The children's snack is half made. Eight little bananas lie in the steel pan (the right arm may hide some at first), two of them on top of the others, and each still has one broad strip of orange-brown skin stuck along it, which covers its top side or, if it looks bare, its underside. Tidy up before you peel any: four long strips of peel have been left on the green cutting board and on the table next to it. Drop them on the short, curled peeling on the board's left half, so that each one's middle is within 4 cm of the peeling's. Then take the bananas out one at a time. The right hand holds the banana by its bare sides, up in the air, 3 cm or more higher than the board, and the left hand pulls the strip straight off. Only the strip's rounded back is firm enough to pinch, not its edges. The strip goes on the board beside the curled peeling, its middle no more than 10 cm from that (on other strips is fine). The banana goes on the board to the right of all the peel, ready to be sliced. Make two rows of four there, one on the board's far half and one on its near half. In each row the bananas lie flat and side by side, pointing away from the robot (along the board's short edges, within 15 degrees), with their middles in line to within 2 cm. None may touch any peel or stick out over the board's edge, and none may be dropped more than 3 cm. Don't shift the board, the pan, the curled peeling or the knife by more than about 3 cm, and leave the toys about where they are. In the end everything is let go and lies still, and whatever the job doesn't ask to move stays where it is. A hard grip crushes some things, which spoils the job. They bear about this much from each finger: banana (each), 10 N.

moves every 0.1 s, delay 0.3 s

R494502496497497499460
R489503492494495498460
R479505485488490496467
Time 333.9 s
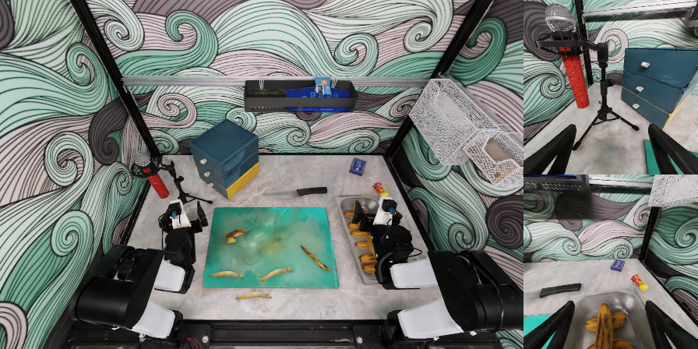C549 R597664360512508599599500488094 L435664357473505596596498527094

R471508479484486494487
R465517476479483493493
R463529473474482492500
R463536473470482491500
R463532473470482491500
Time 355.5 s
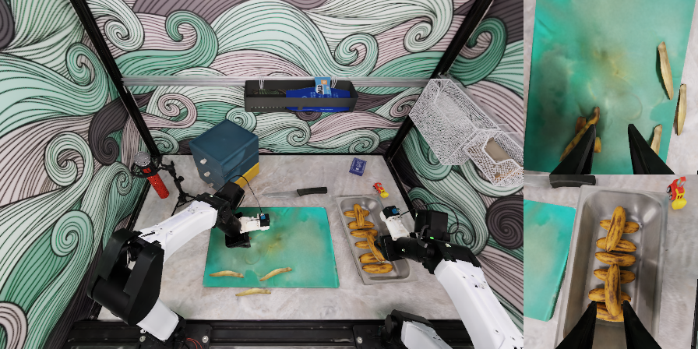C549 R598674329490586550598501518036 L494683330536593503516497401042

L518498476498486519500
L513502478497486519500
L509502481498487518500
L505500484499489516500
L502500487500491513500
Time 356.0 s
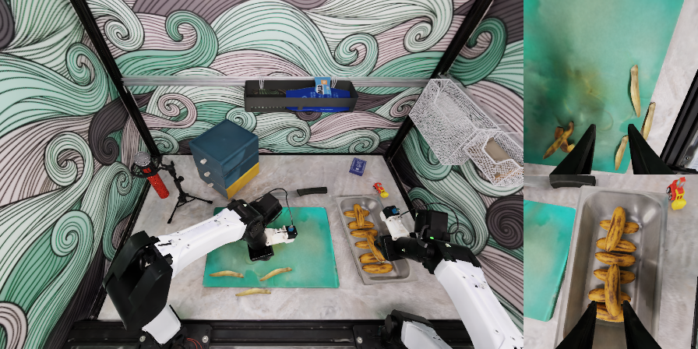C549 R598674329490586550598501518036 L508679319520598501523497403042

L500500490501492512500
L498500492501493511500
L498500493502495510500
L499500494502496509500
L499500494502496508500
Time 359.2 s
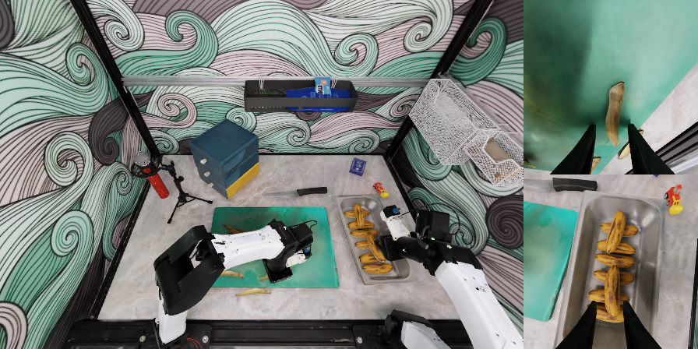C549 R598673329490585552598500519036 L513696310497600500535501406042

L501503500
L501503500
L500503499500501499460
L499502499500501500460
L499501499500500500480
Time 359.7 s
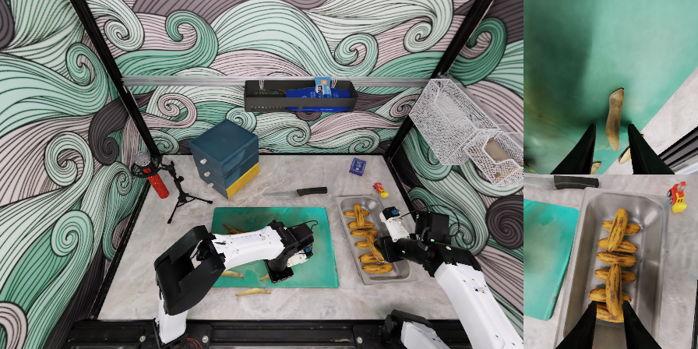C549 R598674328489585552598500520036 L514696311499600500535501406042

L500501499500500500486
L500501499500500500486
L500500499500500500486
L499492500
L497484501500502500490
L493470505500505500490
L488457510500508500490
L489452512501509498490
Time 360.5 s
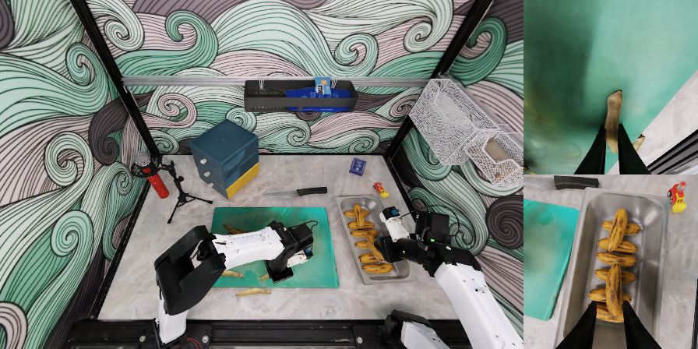C549 R598674328489585552598500520036 L514696311499600501533501406014

L481456521501510497490
L472465524501512498490
L469473524500513499490
L468479526500514499490
L469483527501515498490
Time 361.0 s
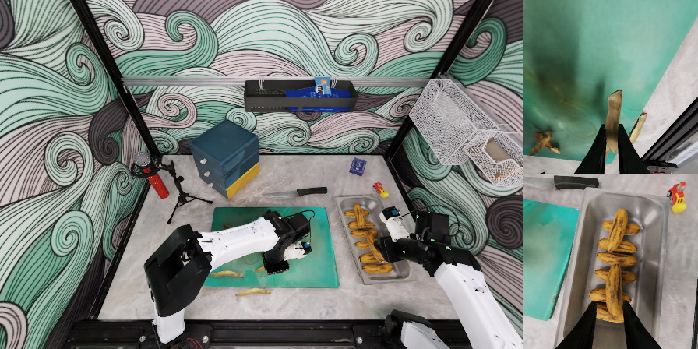C549 R598674328489585552598500520036 L510687314499600500524501403014

L467485529501516498490
L477486521502512498490
L476487520501513498490
L473487522502513498490
L467487527502514498490
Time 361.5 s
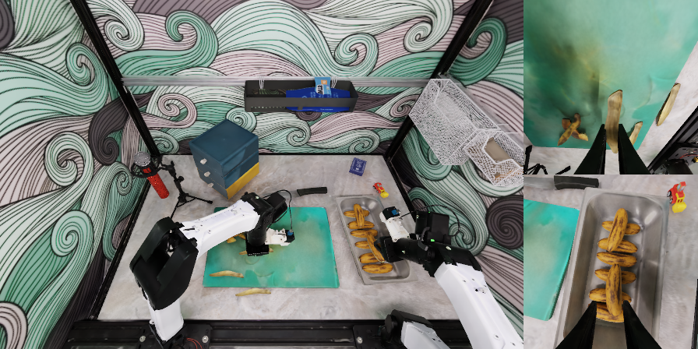C549 R598674328489585552598500520036 L495684327498600499510499400014

L474487522502510498490
L476489521502512498490
L475490524502513498490
L475491525502513499490
L477498524502510499490
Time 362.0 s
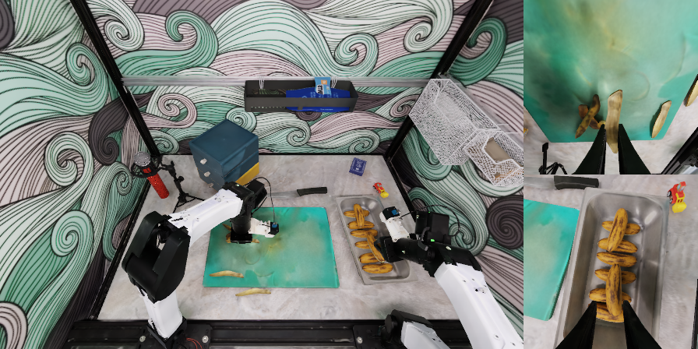C549 R598674328489585552598500520036 L486684334498600498498498400014

L485508518501509499490
L492513511501507499490
L495514508501504499490
L497509504
L499503505
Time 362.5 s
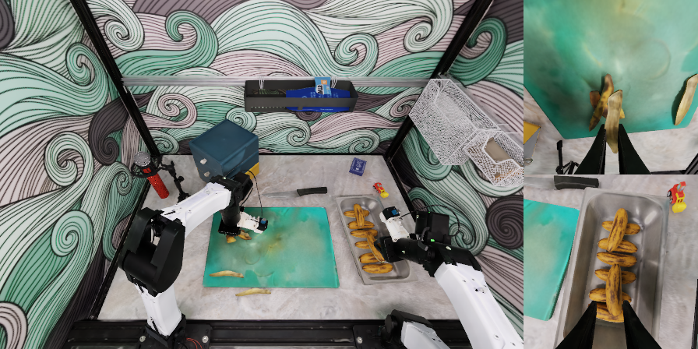C549 R598674328489585552598500520036 L477686341499600500485500401014

L499500504501499500518
L498499503500499500518
L498499502500499500516
L498498502
L498498502
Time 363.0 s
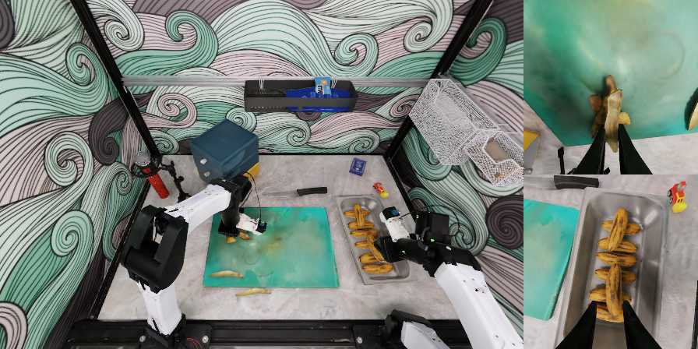C549 R598674328489585552598500520036 L477688342500600500482500402023

L498498502
L500490498500499499510
L502483493500499498510
L508480480500497495506
L514478468501495492500
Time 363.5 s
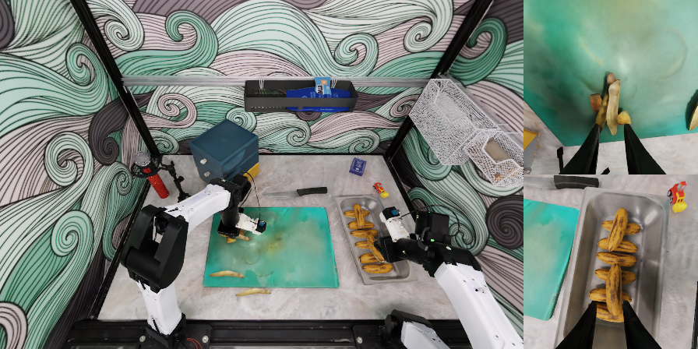C549 R598674328489585552598500520036 L477689342500600500483500401034

L516479465501495491500
L520485459500494489500
L521491458499493488500
L521495455499492488500
L523493456500492487500
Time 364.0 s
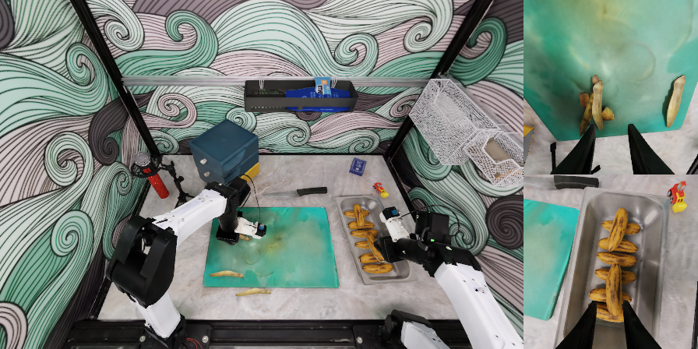C549 R598674328489585552598500520036 L478684334504600500486501401041

L525492459501492486500
L525493460500492486500
L524494462500491486500
L522495465500492487500
L520495470500492488500
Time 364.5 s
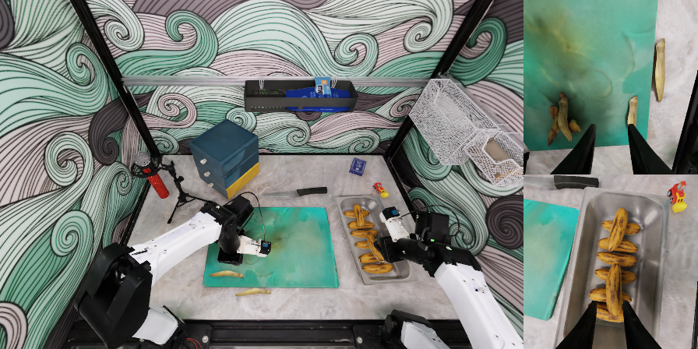C549 R598674328489585552598500520036 L484683317514599499492500400041

L518494476500493489500
L516495482500494490500
L514495485500495492500
L512496487500495493500
L511496488500496493500
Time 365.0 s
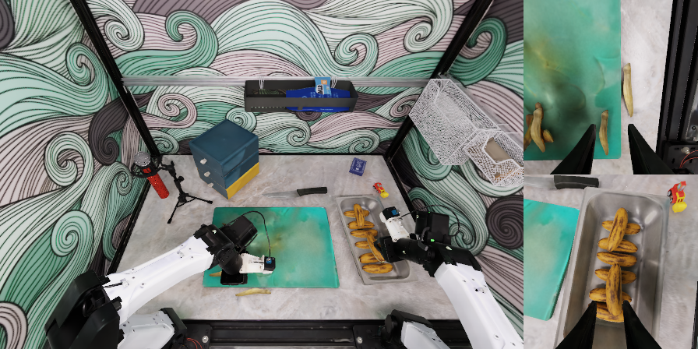C549 R598674328489585552598500520036 L490682303525597500499500400041

L510496488500497493500
L510496489500498493500
L510495489500498494500
L509496490500498494500
L508496493500498495500
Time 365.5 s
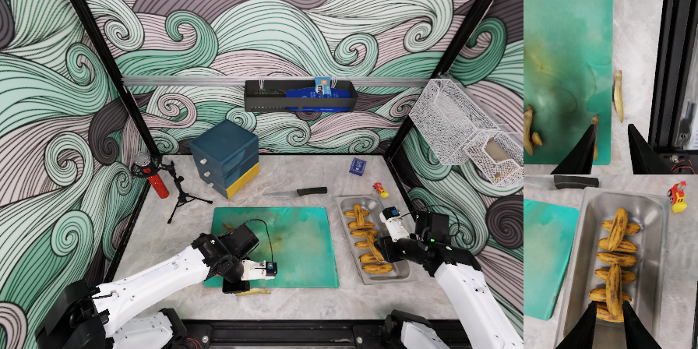C549 R598674328489585552598500520036 L491682299528596501503500400041

L506496495501499495500
L506496497501499495500
L506496497501500495500
L506497497501500496500
L506497497501500496500
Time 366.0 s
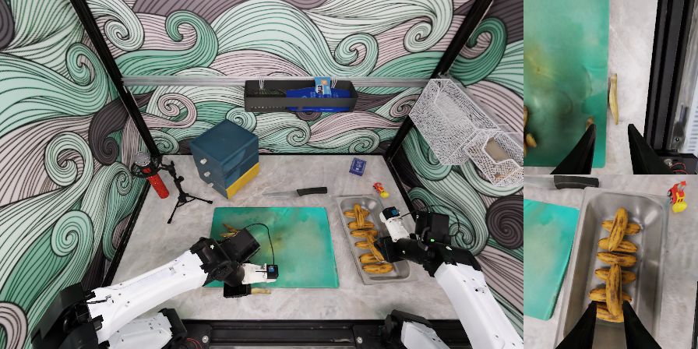C549 R598674328489585552598500520036 L492682297530595501505500400041

L505497498500500497500
L503498499
L502499500
hold
hold
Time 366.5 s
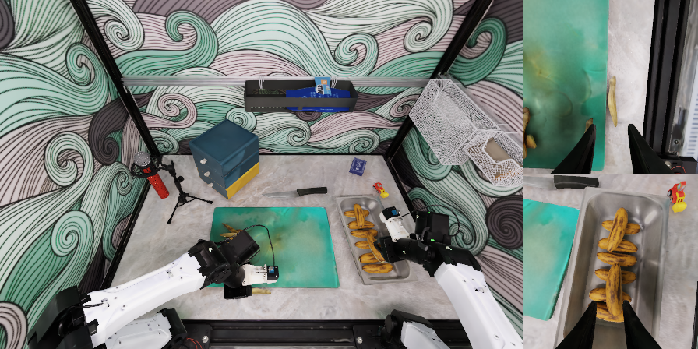C549 R598674328489585552598500520036 L494681297533595502505500400041

hold
hold
L494510498500500500488
L488520495500500500488
L483532493500501500493
L484536495
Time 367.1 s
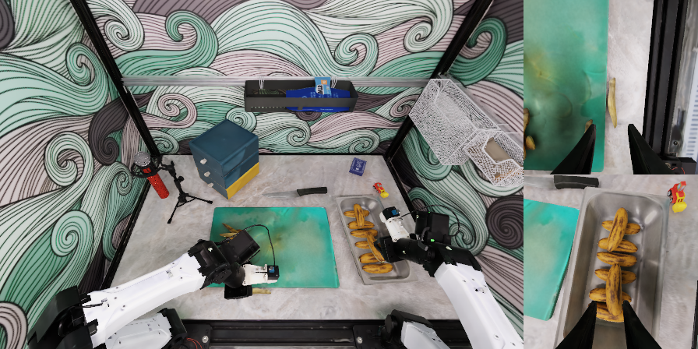C549 R598674328489585552598500520036 L494682296533594502505500400037

L492525501502501498500
L499516504503501497500
L505511506504501497500
L504512505503501498500
L501513502
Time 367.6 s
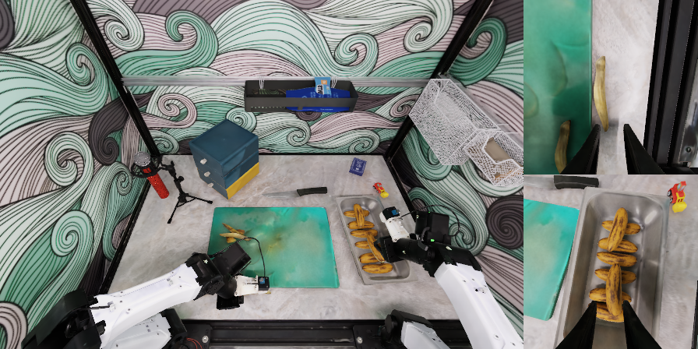C549 R598674328489585552598500520036 L487694292531595499505497400030

L501511502
L501509502
L500506502
L499504502
L499503501
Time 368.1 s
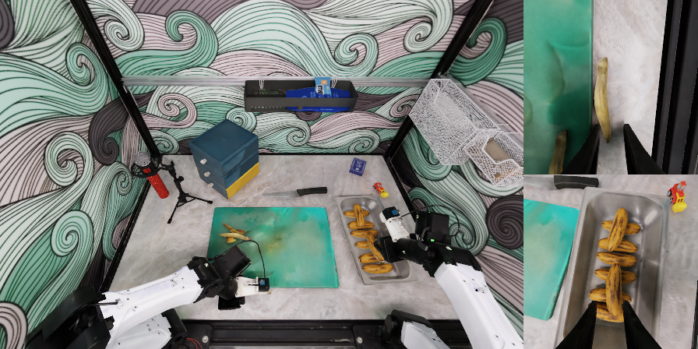C549 R598674328489585552598500520036 L488698293534594501505500400030

L498503501
L498503500
L497503500
L498502500500500501470
L498502500500500501470
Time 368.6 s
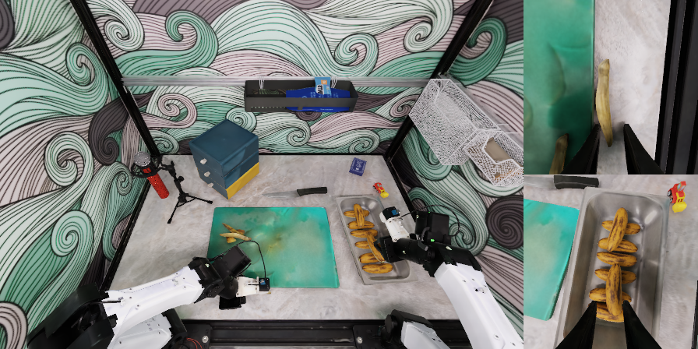C549 R598674328489585552598500520036 L489698294534594502505500400030

L499501500500500500488
L499501500500500500490
L499500500500500500490
L499500500500500500491
L499492501
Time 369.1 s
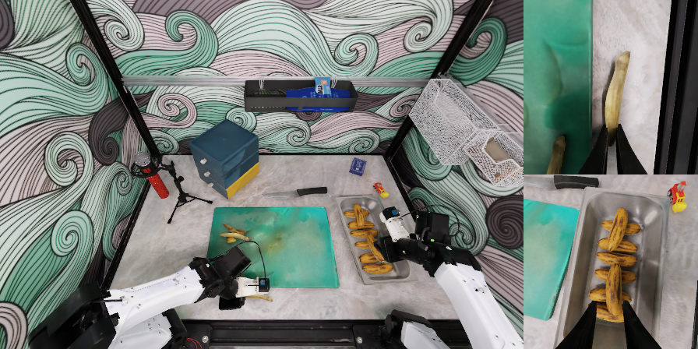C549 R598674328489585552598500520036 L488699293534594501505500400010

L499484502
L497470506500501500491
L499456512
L499454513
L494459515
L488466517497503501491
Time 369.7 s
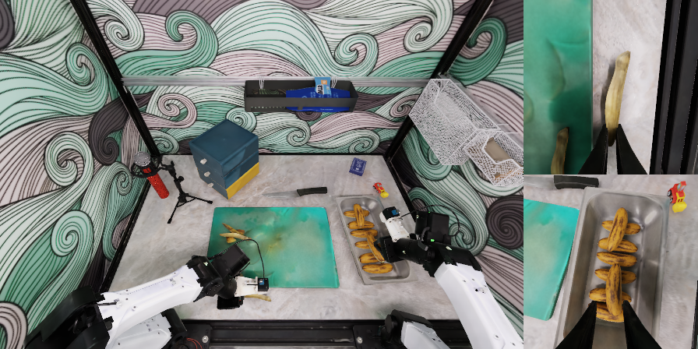C549 R598674328489585552598500520036 L488693295533594502505501400010

L489473515497503501491
L490482521497505501491
L488490525497505500491
L487494532497505500491
L489493536499505498491
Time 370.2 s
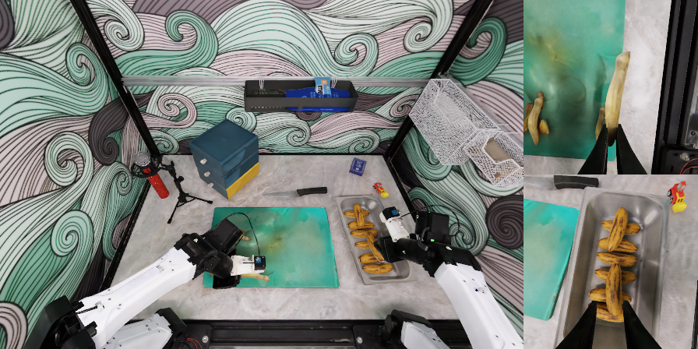C549 R598674328489585552598500520036 L485681304533594504506503400010

L491492537500506497491
L491492537500506497491
L491492538500506497491
L491492539500506497491
L490493538500505497491
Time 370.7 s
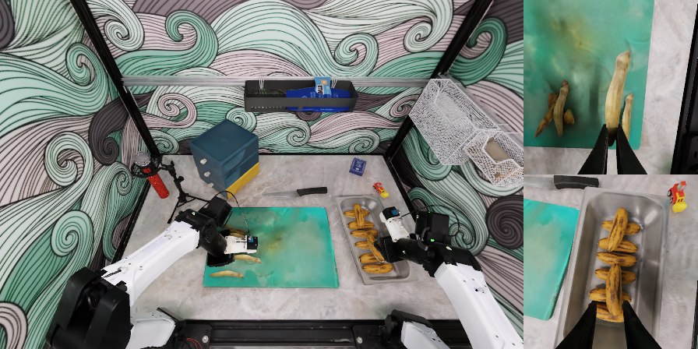C549 R598674328489585552598500520036 L479681318531595502504500400010

L490495538500505497491
L489496537499505497491
L492497530498504497491
L495503521498503497491
L497510512498503497491
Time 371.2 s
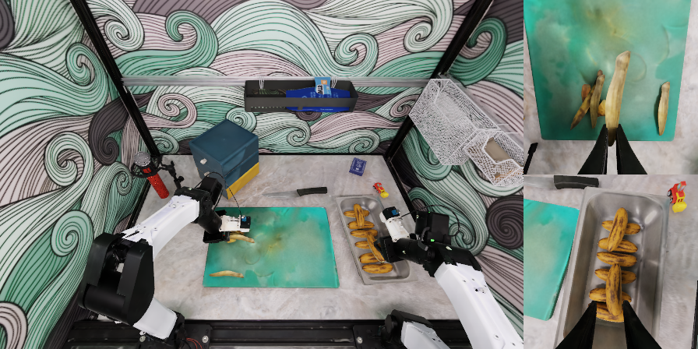C549 R598674328489585552598500520036 L473681336532595502501502400010

L500513506498502497491
L501513505499501497491
L503507503500501497491
L503503500
L502501499498500497523
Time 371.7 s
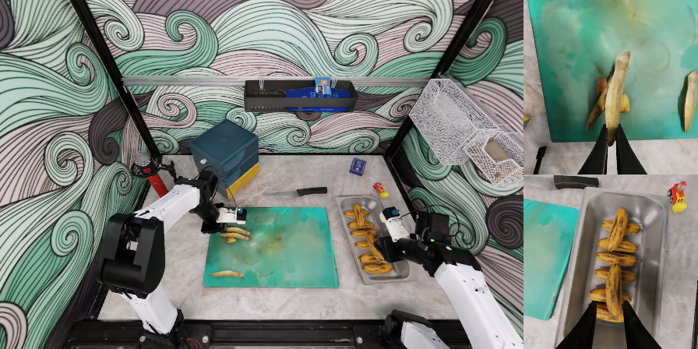C549 R598674328489585552598500520036 L470685343532595500498501400010

L502501498498499497523
L502501498497499497518
L502501497497499498500
L502500498497499498500
L501499498
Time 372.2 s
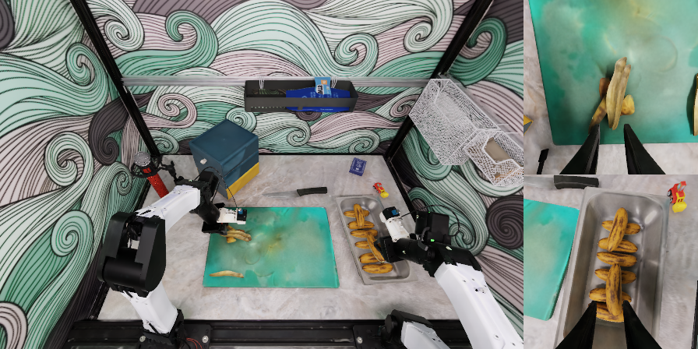C549 R598674328489585552598500520036 L470687344532595501497502400031

L501491495499500500510
L501483492500500501510
L502479479500500503506
L504475469502500505500
L503478470503499505500
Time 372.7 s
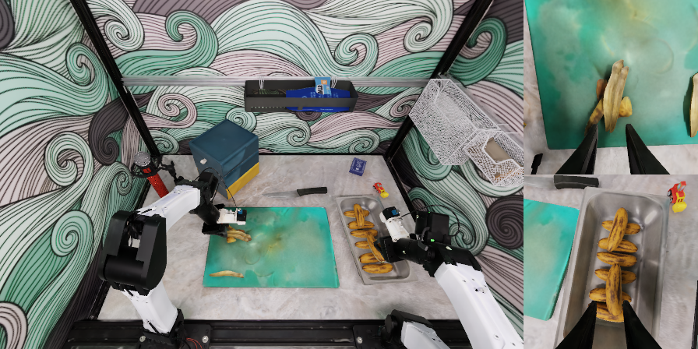C549 R598674328489585552598500520036 L470687342534594498497499400041

L502487463501499507500
L499494461500498509500
L499498461500499510500
L499495463501499510500
L498495470503498509500
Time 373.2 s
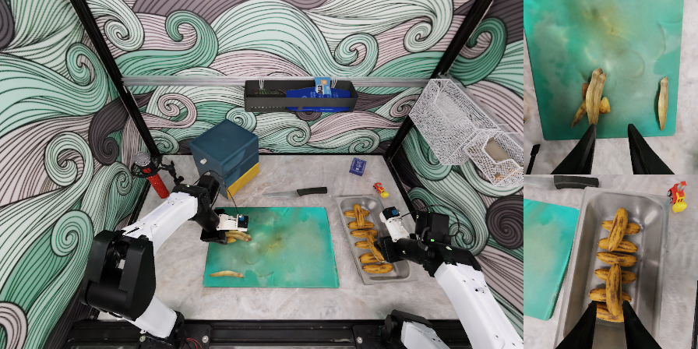C549 R598674328489585552598500520036 L473681331531595498497499400041

L497496473502497508500
L496497477502497507500
L496497483502497507500
L496498486502498506500
L496498488502498506500
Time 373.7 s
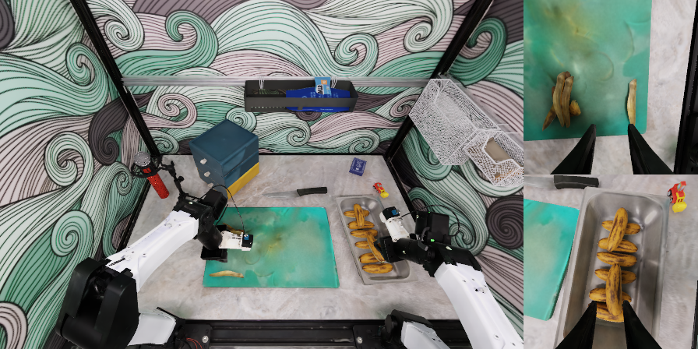C549 R598674328489585552598500520036 L474680319525597498496499400041

L495499489503498505500
L496498489503499505500
L496498490503499505500
L497498491503499504500
L496499494503499504500
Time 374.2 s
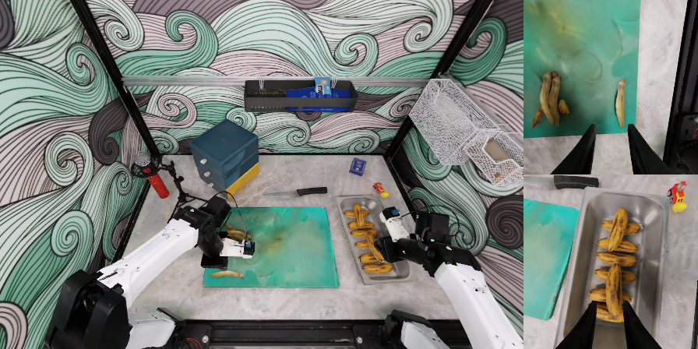C549 R598674328489585552598500520036 L474679313521598498497498400041

L495499496503499504500
L496498499503499503500
L496498499503499503500
L496498499503500503500
L496498500503500503500
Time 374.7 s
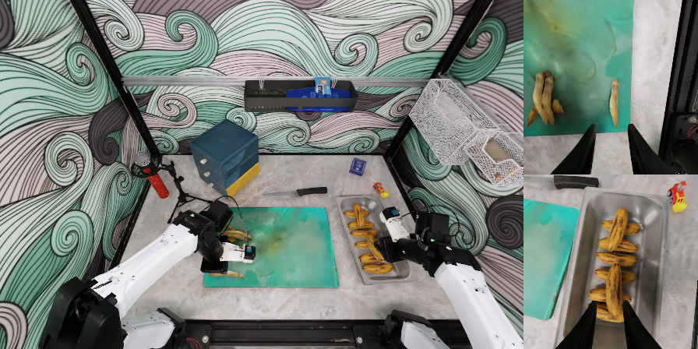C549 R598674328489585552598500520036 L474679310520598498498498400041

L497499500502500502500
L497500500
hold
hold
hold
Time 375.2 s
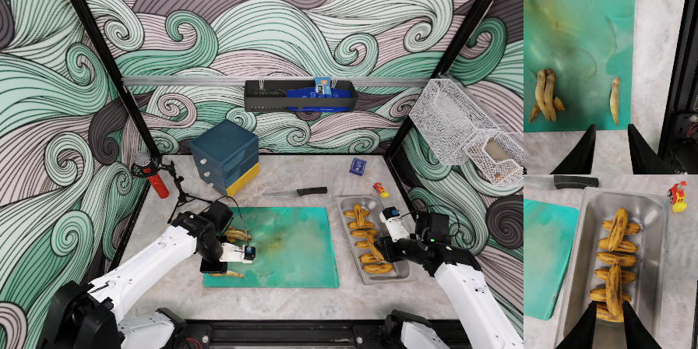C549 R598674328489585552598500520036 L473679310518598500498500400041

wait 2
R500501500 L501506500
L501512499
L501524498
L502532500
L504535503
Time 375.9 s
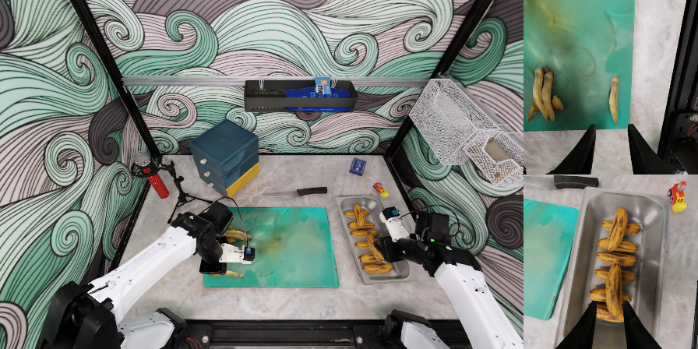C549 R598674328489585552598500520036 L473680310517599500498500400041

L505536507503500498500
L507528510504500498500
L507520511504500498500
L507510511504500498500
L506505510503500498500
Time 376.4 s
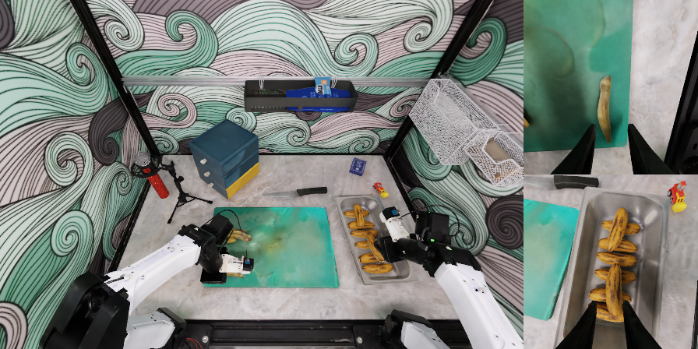C549 R598674328489585552598500520036 L472692306515599497498497400041

L504503506
L502503504
L502503503
L501503502
L501502502500500500460
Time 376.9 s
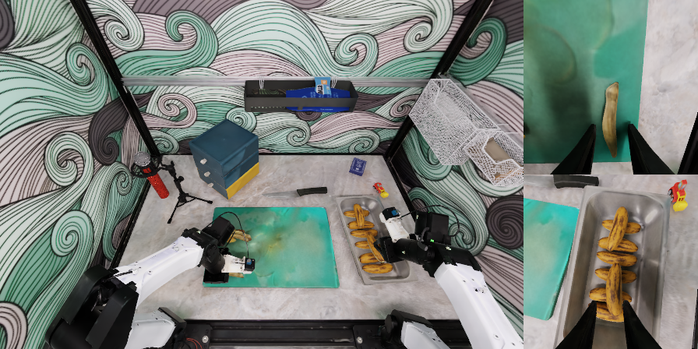C549 R598674328489585551598500520036 L473695309517599500498500400041

L501501501500500500460
L501500501500500500481
L500500500500500500486
L500500500500500500486
L500500500500500500486
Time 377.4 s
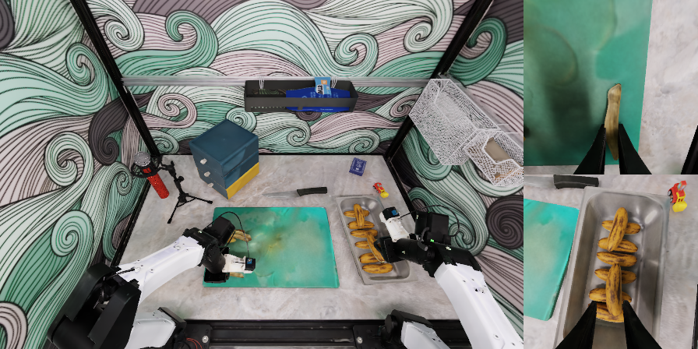C549 R598674328489585552598500520036 L473696309517599500498501400015

L500492501
L501483502
L501469505500498500490
L502456510501497499490
L501454509501496499490
L500460515500495500490
L498468522498493501490
L498477522497493501490
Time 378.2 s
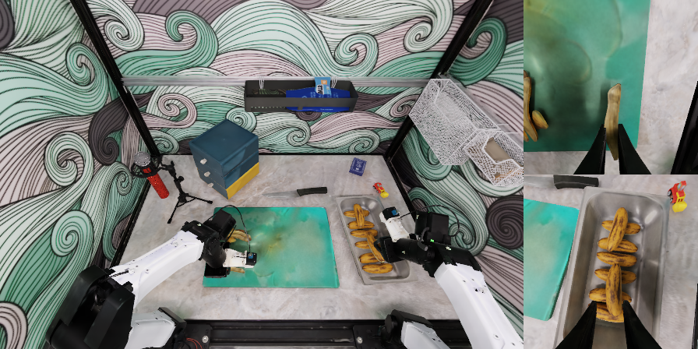C549 R598674328489585552598500520036 L475688312518598501499502400015

L499487528497493501490
L500493531498494501490
L502495540498494501490
L501495530500495500490
L501496531501495500490
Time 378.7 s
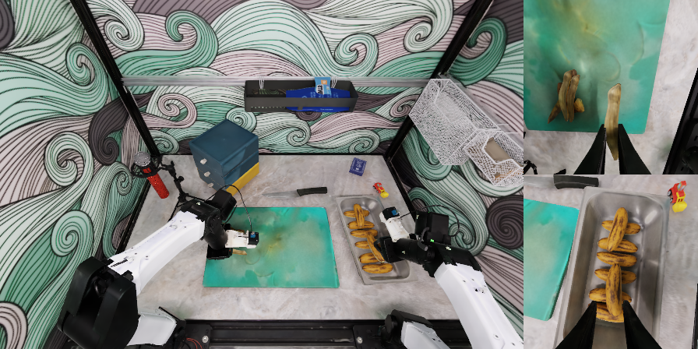C549 R598674328489585552598500520036 L476679323517598502506501400015

L501497533501495500490
L503497538501495500490
L501505533501495500490
L499511522501496500490
L498513514501497500490
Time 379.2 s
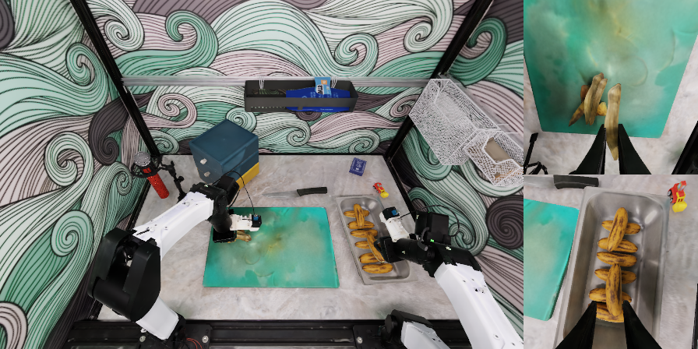C549 R598674328489585552598500520036 L478680335517599501511500401015

L498512511
L498507507
L497504504
L496502502501498500518
L496501502500498500518
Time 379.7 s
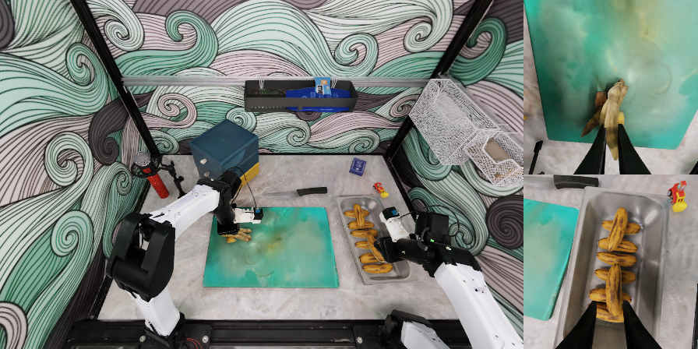C549 R598674328489585552598500520036 L479685342517599502513500401015

L496501501500499500516
L496500501
L498500500
hold
L500491499499499500500
